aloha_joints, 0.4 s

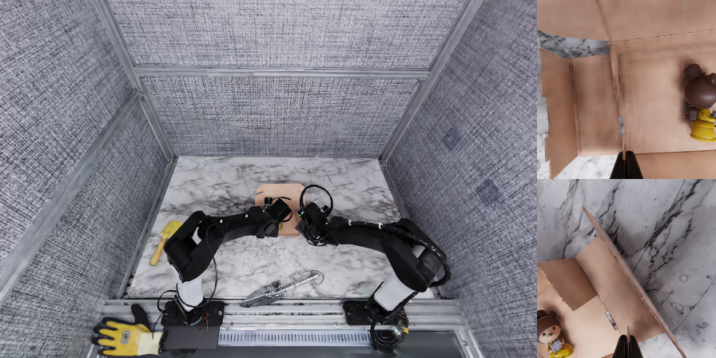R joints 40 96 46 -12 10 76, 301 -94 33, 48 16 -86, -52 -74 -43, 2. L joints -46 105 64 -33 -19 -38, 299 69 44, 42 3 -91, -9 -99 -7, 2. Camera -129 60 881, 64 -1 -77, 0 -100 1
[-0.807, 1.840, 1.121, -0.571, -0.327, -0.661, 0.02, 0.693, 1.673, 0.811, -0.208, 0.169, 1.335, 0.02]

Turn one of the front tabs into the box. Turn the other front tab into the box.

[-0.775, 1.903, 1.209, -0.652, -0.265, -0.655, 0.01, 0.658, 1.709, 0.894, -0.342, 0.124, 1.325, 0.01]
